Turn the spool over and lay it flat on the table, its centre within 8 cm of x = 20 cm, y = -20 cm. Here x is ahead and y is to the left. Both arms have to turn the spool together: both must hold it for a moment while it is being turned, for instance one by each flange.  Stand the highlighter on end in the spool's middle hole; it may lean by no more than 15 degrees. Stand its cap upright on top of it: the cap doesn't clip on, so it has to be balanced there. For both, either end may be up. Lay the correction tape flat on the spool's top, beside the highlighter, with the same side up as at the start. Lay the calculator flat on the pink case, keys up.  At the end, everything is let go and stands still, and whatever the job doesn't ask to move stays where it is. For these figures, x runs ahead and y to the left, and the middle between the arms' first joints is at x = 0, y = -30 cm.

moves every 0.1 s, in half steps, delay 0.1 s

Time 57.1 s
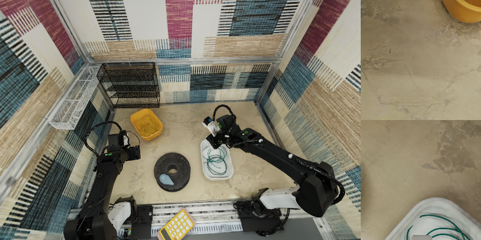C551 R528673357455575549573499568014 L426686345492584554599500514092

R334416448546468557500
R338410439544468561500
R350422428539470561500
R359436423534470559500
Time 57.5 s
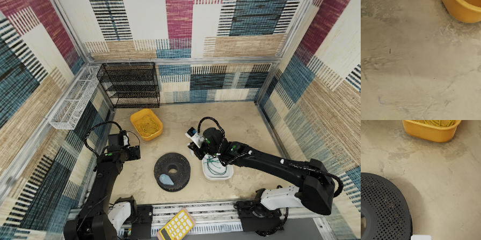C551 R504670344433557546556499583014 L426686345492584554599500514092

R387466429524476549500
R408484438517480541500
R437484459513488532500
R456482473510492527500
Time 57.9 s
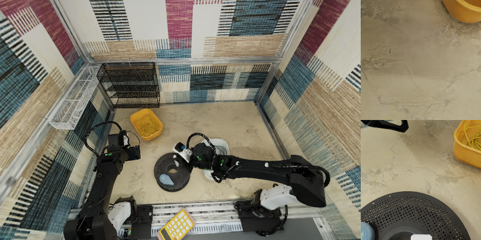C551 R488674329420547537542499591014 L426686345492584554599500514092

R472466490507498526500
R482458500507500526500
R486458503506502524500
R488460502507502521500
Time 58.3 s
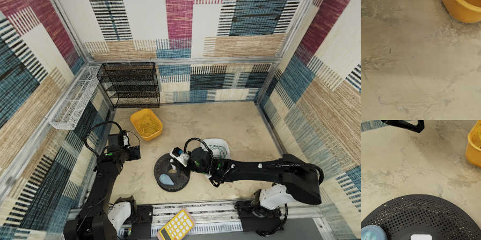C551 R485676327417544535539499592014 L426686345492584554599500514092

R488462504506502520500
R490464503506502520500
R490466503505502518500
R490468503504500516500
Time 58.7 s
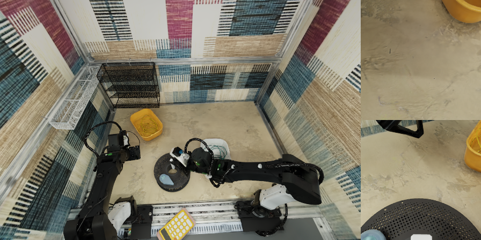C551 R484675327416541536539499592014 L426686345492584554599500514092

R492470502504500512500
R495476503503500510500
R498486501
R498490501
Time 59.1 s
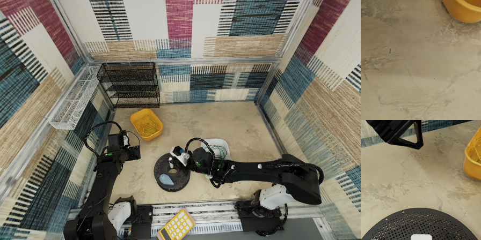C551 R483672327415537537540500592014 L426686345492584554599500514092

R500496500
hold
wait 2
R498496501503500505500
R494492501506500511500
